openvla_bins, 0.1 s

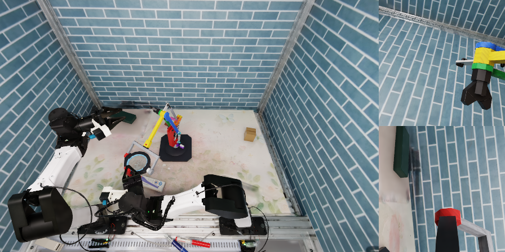R -245 186 687, -45 -62 64, 9 -75 -66, 47. L -268 -45 661, 93 -30 20, 13 80 59, 34. Camera 861, 1 -65 -76

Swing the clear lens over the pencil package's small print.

128 128 128 128 128 128 215 128 128 128 128 128 128 93
